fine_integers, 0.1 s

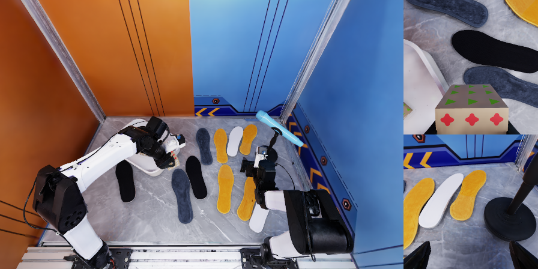R 381 -313 81, 91 -8 -41, -9 -100 -1, 92. L 348 79 140, 20 -32 -93, -86 -51 -1, 55. Camera -61 -64 788, 65 0 -76, 0 -100 -1
38115,-31278,8083,25992,-1302,16829,9160,34756,7928,13974,25316,-14470,5043,5503

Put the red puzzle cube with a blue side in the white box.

38130,-31275,8108,25987,-1301,16839,9160,37771,8983,15445,25765,-13424,5404,1431
